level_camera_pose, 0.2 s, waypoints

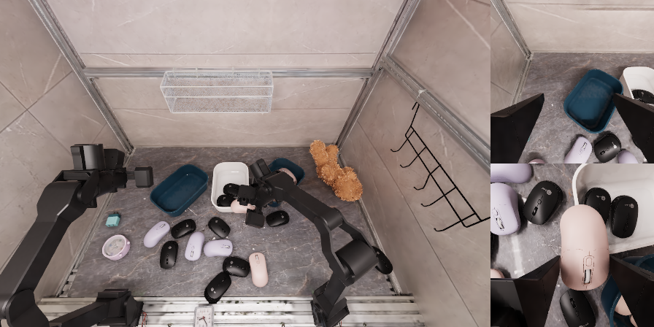R 22 699 377, -37 91 17, 17 -12 98, 54. L -364 520 402, 0 65 76, 100 -1 0, 86. Camera 803, 0 76 65, 100 0 0
R506675344463591517517488598054 L409630350500565576600499500086

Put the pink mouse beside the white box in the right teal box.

R522674364472593525547490588043 L409630350501565576600499500086
